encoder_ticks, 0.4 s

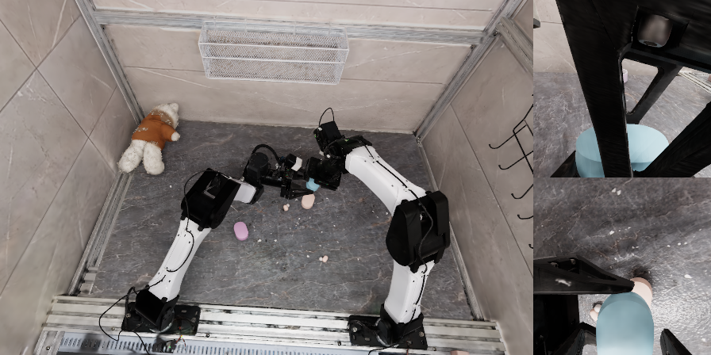R joints 25 115 98 -57 -5 36, 409 -109 118, 21 19 -96, -17 -96 -23, 59. L joints -28 149 90 62 70 -7, 414 -98 91, -15 -99 2, -99 15 8, 59. Camera -84 40 869, 55 1 -83, 5 -100 3
2330,3361,3166,1398,1991,2455,59,1732,3741,3071,2753,2849,1966,59

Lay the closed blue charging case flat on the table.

2330,3368,3168,1401,1999,2456,60,1732,3741,3072,2753,2849,1966,49
